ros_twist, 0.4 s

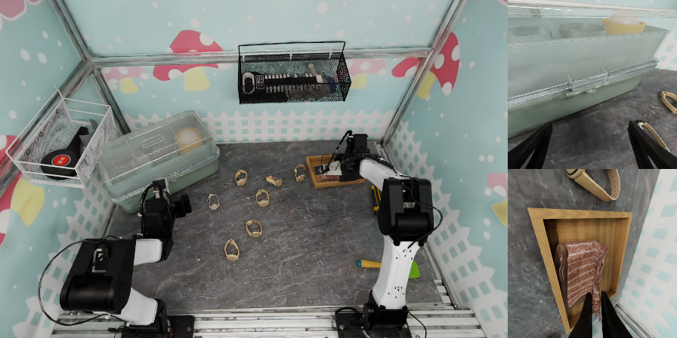R 532 -305 62, 57 7 -82, 81 9 58, 9. L 395 316 101, 94 11 -33, 14 -99 5, 90. Camera -124 22 872, 63 0 -77, -1 -100 -1

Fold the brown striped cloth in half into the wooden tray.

right_twist: {linear: {x: -0.043, y: -0.005, z: -0.039}, angular: {x: 0.01, y: -0.01, z: 0.00}}
right_gripper: {position: 0.000}
left_twist: {linear: {x: 0.000, y: 0.000, z: 0.000}, angular: {x: 0.00, y: 0.00, z: 0.00}}
left_gripper: {position: 0.090}
